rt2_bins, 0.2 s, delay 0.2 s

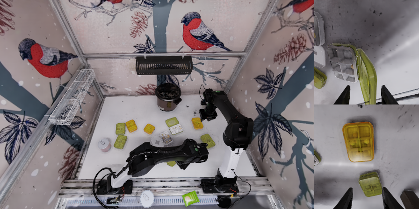R 379 -283 124, -2 -1 -100, 5 -100 0, 42. L 132 -61 63, 22 23 -95, -71 -63 -31, 42. Camera -118 50 887, 65 0 -76, -1 -100 -1

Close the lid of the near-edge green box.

0 128 128 128 128 128 128 138 134 135 134 127 127 134 135
